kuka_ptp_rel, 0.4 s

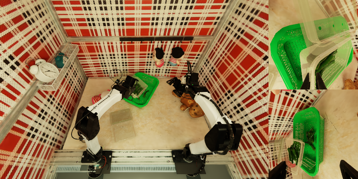R joints 2 86 76 -33 -21 49, 422 -228 247, 67 39 -63, -32 -62 -72, 94. L joints -33 103 89 -39 -16 -75, 425 88 196, 64 -9 -76, 53 -66 53, 12. Camera -112 50 871, 63 0 -78, 0 -100 -1

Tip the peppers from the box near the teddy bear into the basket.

R: GRIP(95.0)
L: PTP_REL {A1 1.21, A2 0.27, A3 1.00, A4 -0.74, A5 0.81, A6 0.83}
L: GRIP(8.2)
